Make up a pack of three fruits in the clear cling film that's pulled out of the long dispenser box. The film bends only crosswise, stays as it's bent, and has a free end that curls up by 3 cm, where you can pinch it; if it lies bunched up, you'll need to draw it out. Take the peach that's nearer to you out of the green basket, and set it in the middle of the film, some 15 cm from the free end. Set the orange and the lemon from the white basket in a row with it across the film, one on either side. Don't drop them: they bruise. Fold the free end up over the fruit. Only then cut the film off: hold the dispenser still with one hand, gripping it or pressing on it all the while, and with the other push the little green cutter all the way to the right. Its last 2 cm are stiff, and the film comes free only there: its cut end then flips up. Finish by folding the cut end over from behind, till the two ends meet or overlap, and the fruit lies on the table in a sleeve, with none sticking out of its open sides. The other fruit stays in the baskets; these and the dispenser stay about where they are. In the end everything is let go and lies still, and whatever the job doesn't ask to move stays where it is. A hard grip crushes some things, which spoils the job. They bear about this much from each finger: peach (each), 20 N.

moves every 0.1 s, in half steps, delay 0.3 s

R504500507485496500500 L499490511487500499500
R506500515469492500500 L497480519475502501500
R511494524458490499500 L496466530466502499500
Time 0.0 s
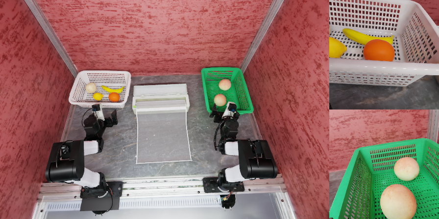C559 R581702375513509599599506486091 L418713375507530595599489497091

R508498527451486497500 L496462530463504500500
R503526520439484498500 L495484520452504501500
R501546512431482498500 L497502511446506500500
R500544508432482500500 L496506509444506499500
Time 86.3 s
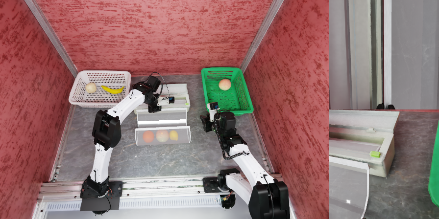C559 R552703359466550580594509534032 L494717380535592516504515401002

L501496502502500499505
L501496502
hold
hold
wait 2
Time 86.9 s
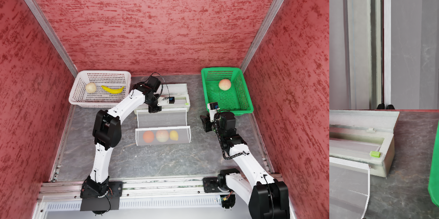C559 R552703359466550580594509534032 L494717380534593516505515401001

hold
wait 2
L501470481506500500500
L501444460515500500500
L502418431525500501500
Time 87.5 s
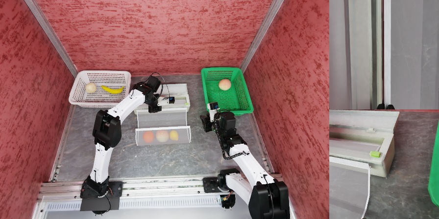C559 R552703359466550580594509534032 L494717380534592516505515401001

L502396416537500500500
L500404419539498499500
L499426428537496500500
L497454445529494500500
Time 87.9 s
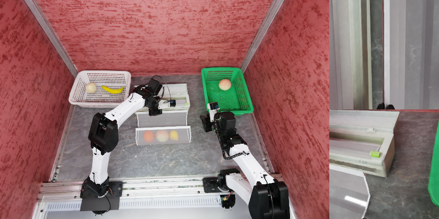C559 R552703359466550580594509534032 L495713372534592520503521402001

L497476443527494501500
L497486437527494499500
L497486445524494497500
L496490449526494497500
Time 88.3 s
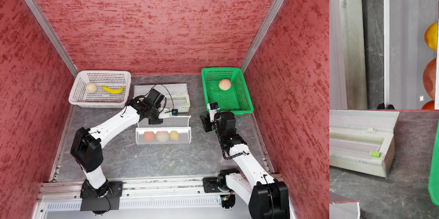C559 R552703359466550580594509534032 L496702358534588534501536407001

L496498455526492497500
L498514449529492498500
L499520451529492498500
L497508476524492497500
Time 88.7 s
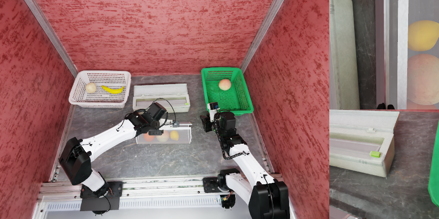C559 R552703359466550580594509534032 L496703346534584543500545411001

L497508488524492495500
L496508495524492495500
L494516487524494495500
L495508491518496497500
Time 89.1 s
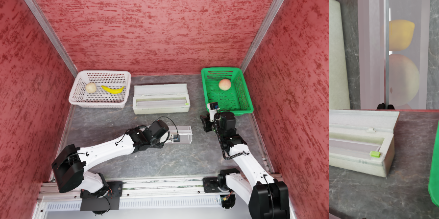C559 R552703359466550580594509534032 L497709336533579551499555416001

L496504499520494497500
L497500505520494497500
L496504501520496497500
L496504501518496497500
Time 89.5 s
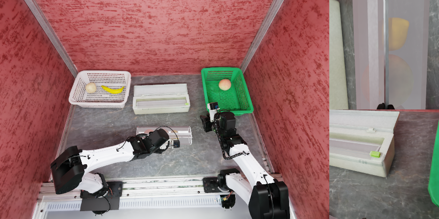C559 R552703359466550580594509534032 L497713333533575557500561421001

L496502501516496498500
L497502503516496498500
L496504501516496498500
L496504501512498499500
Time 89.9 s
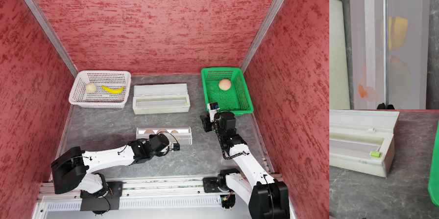C559 R552703359466550580594509534032 L497715332532572562500565424001

L497502503510498497500
L498498507506498498500
L497498505
L497498505
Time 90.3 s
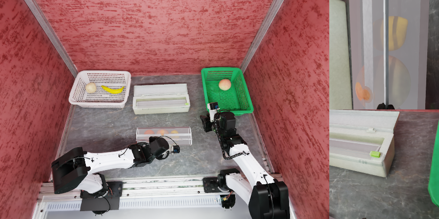C559 R552703359466550580594509534032 L497717331533568566501569428001

L497498505
L497498505
L497498503
hold
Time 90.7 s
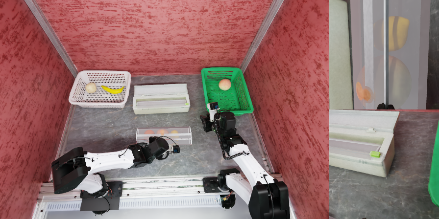C559 R552703359466550580594509534032 L497717332533567566501570429001

hold
hold
L498500501500498500523
L498500501500498500523
